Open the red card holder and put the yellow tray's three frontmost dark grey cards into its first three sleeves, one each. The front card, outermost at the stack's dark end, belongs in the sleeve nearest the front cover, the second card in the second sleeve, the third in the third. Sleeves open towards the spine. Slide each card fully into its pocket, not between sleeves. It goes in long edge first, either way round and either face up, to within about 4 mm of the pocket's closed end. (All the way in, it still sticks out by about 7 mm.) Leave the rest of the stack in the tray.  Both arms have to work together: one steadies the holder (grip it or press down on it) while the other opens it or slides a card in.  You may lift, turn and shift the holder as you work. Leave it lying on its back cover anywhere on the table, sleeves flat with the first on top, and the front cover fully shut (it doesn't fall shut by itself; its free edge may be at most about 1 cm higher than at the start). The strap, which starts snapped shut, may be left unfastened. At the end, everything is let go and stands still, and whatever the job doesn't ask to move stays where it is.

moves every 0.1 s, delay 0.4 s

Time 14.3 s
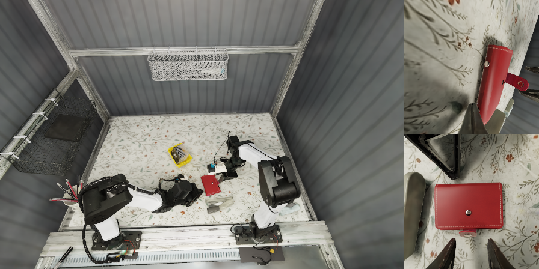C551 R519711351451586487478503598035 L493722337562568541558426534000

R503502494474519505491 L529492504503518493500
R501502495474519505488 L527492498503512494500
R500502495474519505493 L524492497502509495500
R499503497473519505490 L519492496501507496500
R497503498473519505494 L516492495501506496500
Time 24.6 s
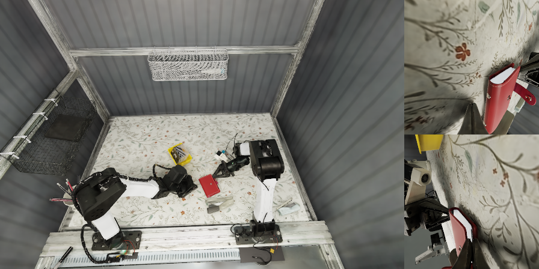C551 R512720355417551475549586514000 L490722341563573527566432531000

L504483506504499496500
L503483506503499496500
L503484506503499496500
L504483506503499496500
L504484505503499496500
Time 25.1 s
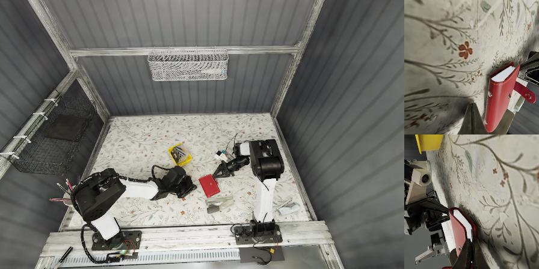C551 R512720355417551475549586514000 L489722341564572528565430530000

L503486505503499496500
L502491504502499498500
L502496503
L502498502
L502498502
L502498502
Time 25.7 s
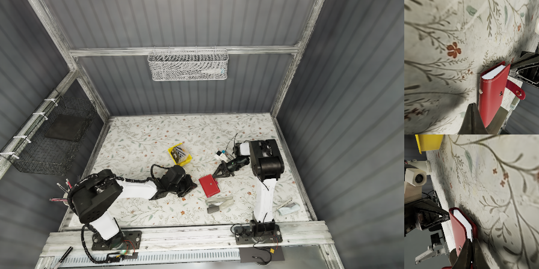C551 R512720355417551475549586514000 L490719342565569530563428529000

L502498501
L502498501
L502498501
L502498501
L502498501
L502498501
L502498501
L502498501
L501499501
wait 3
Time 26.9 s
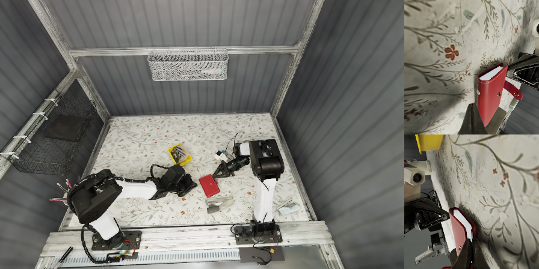C551 R512720355417551475549586514000 L490718342565569531563428529000

R500501500 L501504500
L503507500
L505508501
L506511502
L506511503
L507509503
L508508503
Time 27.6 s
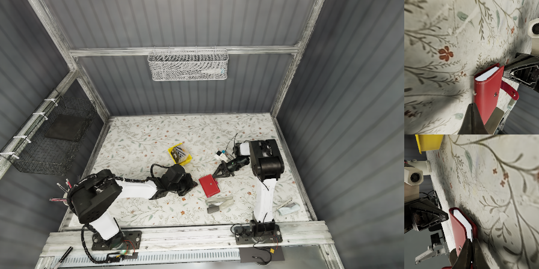C551 R512720355417551475549586514000 L491718343566568532562427528000

L508508502
L505509500
L504510499
L503510500
L504510500
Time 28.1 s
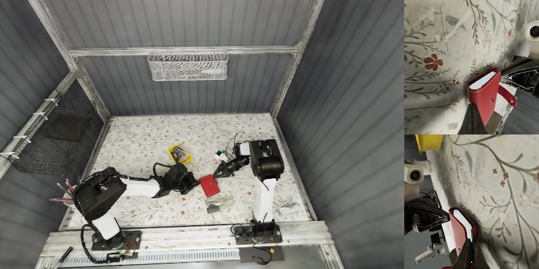C551 R512720355417551475549586514000 L494718346567567533561426528000

L504510499498500502500
L502511498498500503500
L500512497497500503500
L499512496497501503500
L498512496497501503500
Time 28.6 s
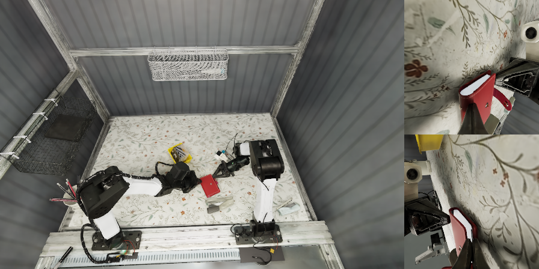C551 R512720355417551475549586514000 L496717347567566533560425528000

L498513495497501503500
L498513495497501503500
L498511496497500503500
L498511496498501503500
L497510495498500503500
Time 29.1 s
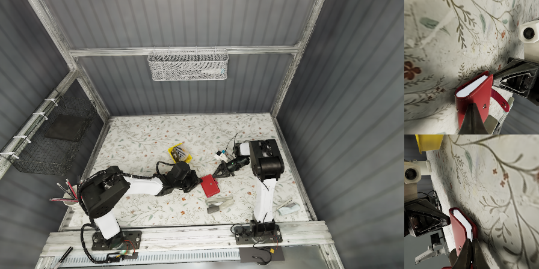C551 R512720355417551476549586514000 L497717347567566533560425528000

L496510495498500503500
L496509495498500502500
L496509495498500502500
L496501496498500502500
L497493497498500503500
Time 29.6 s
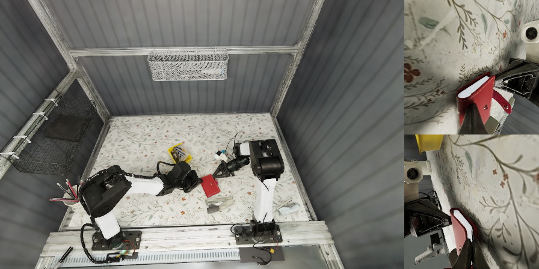C551 R512720355417551476549586514000 L497718348567567533561426528000

L490493493498500503500
L484492490
L479497487
L479499488
L483498491
L490497495
L494495499503501496500
L497494501504501496500
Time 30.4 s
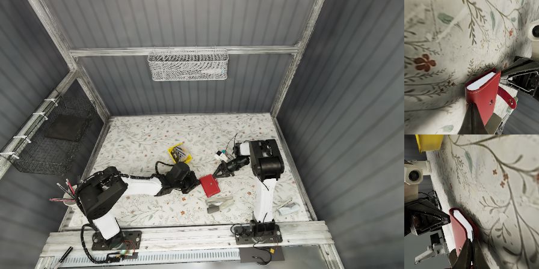C551 R512720355417551476549586514000 L493719344564571530564429530000

L498492503504501496500
L500494503504501496500
L501497504503500496500
L501499503503500497500
L500500502502500498500
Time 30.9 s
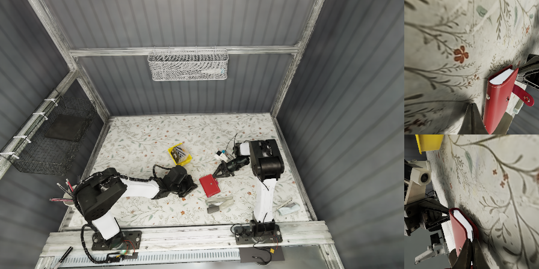C551 R512720355417551476549586514000 L490722342563572530565430531000

L499498501
L499497501
L498497501
L498497501
L498497501
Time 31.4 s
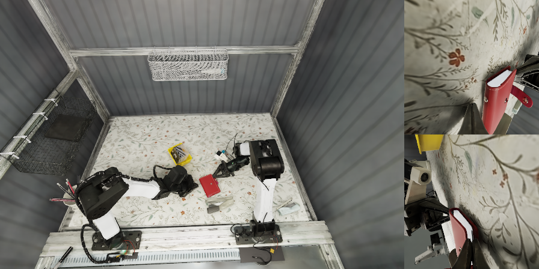C551 R512720355417551476549586514000 L491722343564570531564429530000

L499497501
L499497501
L499497501
L499497501
L500497500
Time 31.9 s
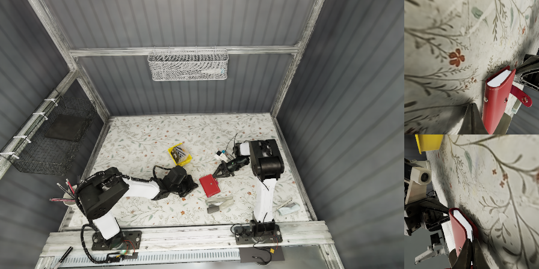C551 R512720355417551476549586514000 L491722343565570531563428529000

L500497499
L500497499
L500497500
L501498500
hold
hold
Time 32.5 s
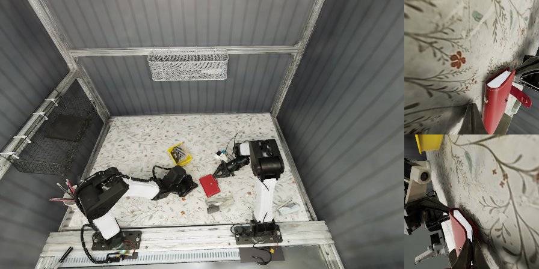C551 R512720355417551476549586514000 L491722343565569532563428529000

hold
R500501500 L503500501
R500502500 L506500502
L508500503
L511499505
L512500507
L512502507
L510507505
L509509504
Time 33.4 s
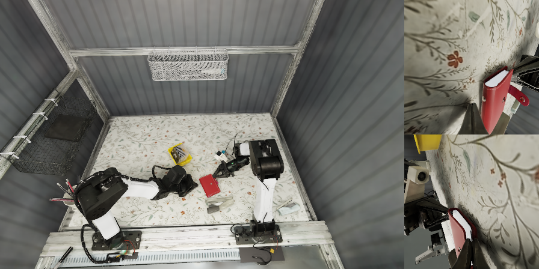C551 R512720355417551475549586514000 L491721344565569532562427529000

L508508503
L509507502
L508506501
L506507500
L505508500
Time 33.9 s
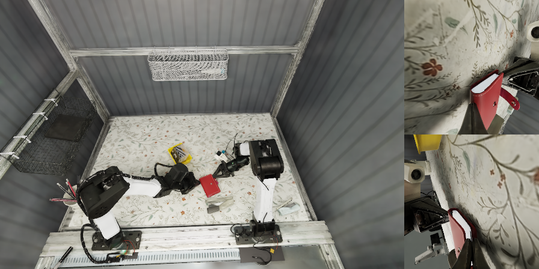C551 R512720355417551476549586514000 L494719346566568533562426528000

L504508500
L504509500
L504509500
L503508499
L501507499
L500507498
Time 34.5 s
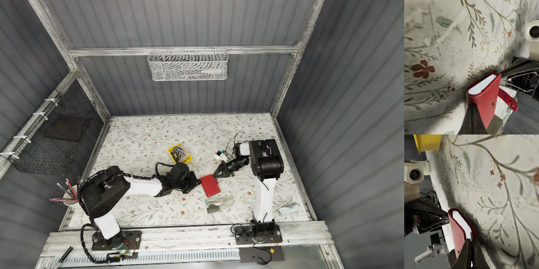C551 R512720355417551476549586514000 L496719347566567532562426528000

L499506498
L499506498
R498498498 L499505499
R497496497 L499503500
R497493497 L499503499
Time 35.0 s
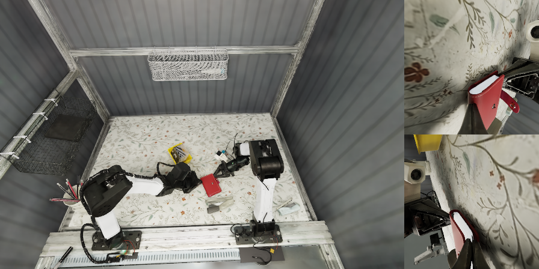C551 R512720355417551476549586515000 L496719347566568532561426528000

R497489497499499500500 L499503499
R497484496499498500500 L499503499
R496479495499497500500 L499503499
R494470494500496500500 L499503499
R491463494501495500500 L499503499
R486461493501495500500 L487498492500501501500
R483462491501496501500 L476492484500502500500
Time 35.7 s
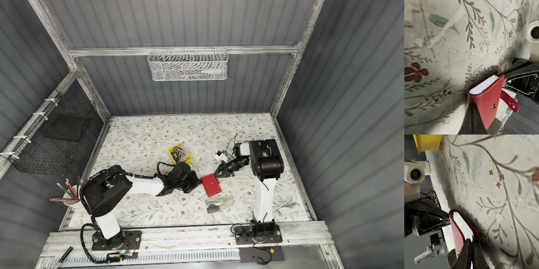C551 R512720355417550475549586514000 L496719347566568532562427529000

R484469492500497501500 L473489482500503500500
R482472493 L471477481502503498500
R480474494500500501500 L475465483503502495500
R476473495501500501500 L473463483504502495500
R472478495 L471468477503501495500
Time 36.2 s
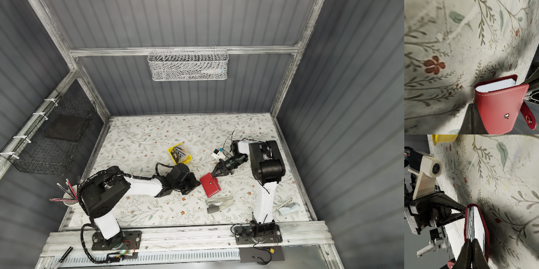C551 R508711351420551470548586517000 L491720342564571530564429530000

R469484495501501502500 L468477472502501496500
R469488495 L466485468501501497500
R467496496502502500500 L473487491498500504500
R466501498505503497500 L479487515495499510500
R471501501506503496500 L486490525494499512500
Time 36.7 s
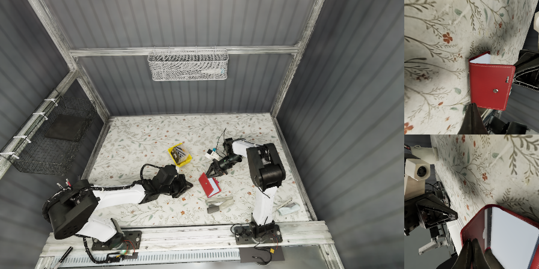C551 R499707347422552466549585518000 L481707334569564533559424526000

R475507506509503492500 L486490531493499514500
R479512510511504488500 L483495528491500517500
R484512510511504488500 L483498523491501516500
R487514510511504487500 L482497525491501517514
R492515512511504486500 L480498525490501518509
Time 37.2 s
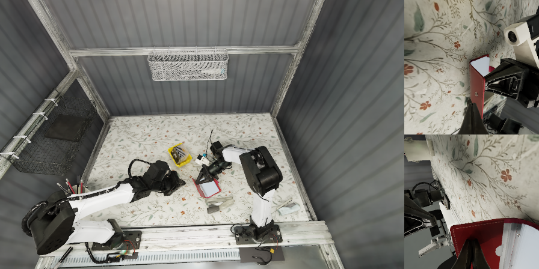C551 R488711341426557464554582518000 L476700342561573532565431532000

R494513513511504488500 L481499523491500516506
R496513512510503490500 L479499525491500517506
R497513513509503491500 L476500525490500519509
R497512512507503493500 L478500525492499517506
R497510511506503495500 L475501527492498518510
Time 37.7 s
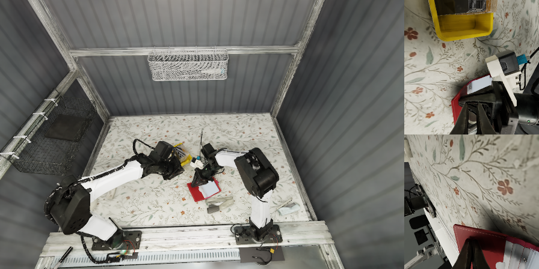C551 R485717340435570469565572524000 L473697355548584526574446539008

R497506511505503497500 L472502525490498520509
R497504511505503498500 L475502524491499519505
R498489511505502498500 L473505523491498519506
R499474511505502499500 L471508518489498520506
R500461512505502499500 L472507521489498519500
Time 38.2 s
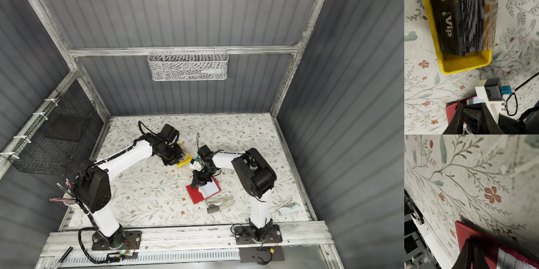C551 R484721341440575472571566526000 L470696371530594518582465545026

R502458512510496502500 L471518520488498521500
R504460512515490505500 L470529514487497523500
R504471510515489505500 L472527504488498521500
R507476510517486506500 L475518495490499516500
R509476511519484508500 L477504489493499511500
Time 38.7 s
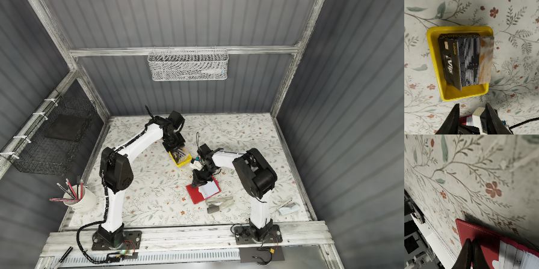C551 R485715341442576472571565528000 L467699386513599511585483550031

R511474512523481510514 L481495490496499507500
R512472512524479511508 L485494493497499505500
R512474511525477512512 L486495494498499504500
R513477509524477511505 L487495495498499504500
R514478508524476512513 L489495496498499503500
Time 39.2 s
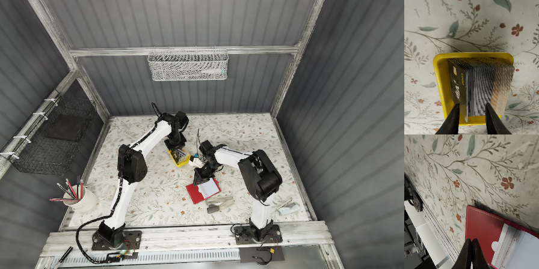C551 R489712341442576471561564546002 L464706387501600504586497551031

R514479507524476512509 L491495497
R515480506523476512513 L495495499
R515482505522476512509 L499496500
R515485504522476512514 L501496500
R515486503522476512509 L502497501
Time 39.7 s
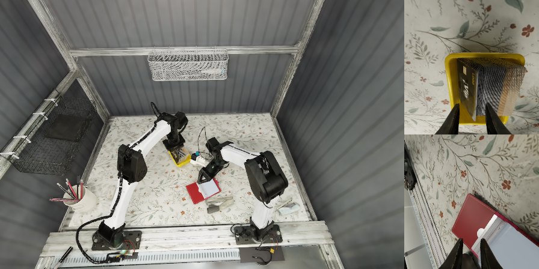C551 R495708343442576473539556573022 L461706386497600501585502552031

R515488502522476512513 L502497501
R516489501521476511509 L502497501
R516492500520476511512 L502498501
R516494500520476511507 L502498500
R514496499519477510500 L502498500
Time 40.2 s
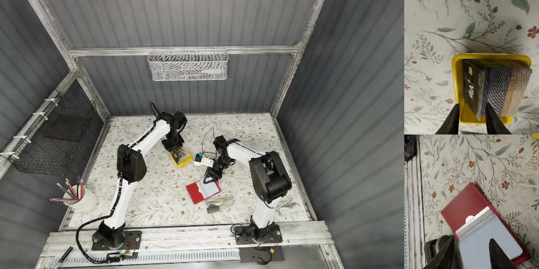C551 R502707345440576473510540591042 L460705386496600501585503552031

R512498498516479509500 L501498500
R509498499514482508500 L501498500
R506498499509488506500
R506500498507490505500
R506501498506491504500
